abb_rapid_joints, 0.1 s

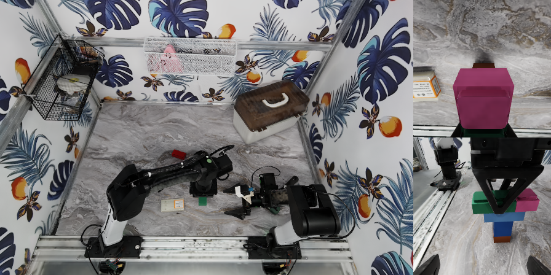R joints 4 88 16 -2 -79 -70, 160 -125 78, -2 98 -18, 100 0 -8, 85. L joints -62 116 95 -70 2 -61, 184 -27 90, -5 2 -100, 2 -100 -3, 31. Camera -123 -25 946, 57 -2 -82, 1 -100 2
T_ROB_R: MoveAbsJ [4.1,87.5,15.9,-2.5,-79.2,-69.5], vmax, fine, tool0;
T_ROB_R: g_MoveTo 85.1;
T_ROB_L: MoveAbsJ [-61.5,116.3,95.1,-70.4,1.6,-61.2], vmax, fine, tool0;
T_ROB_L: g_MoveTo 30.9;

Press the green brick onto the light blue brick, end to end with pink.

T_ROB_R: MoveAbsJ [5.6,87.7,12.1,15.7,-78.1,-59.7], vmax, fine, tool0;
T_ROB_R: g_MoveTo 84.4;
T_ROB_L: MoveAbsJ [-61.5,120.9,94.7,-70.0,1.5,-61.2], vmax, fine, tool0;
T_ROB_L: g_MoveTo 24.4;
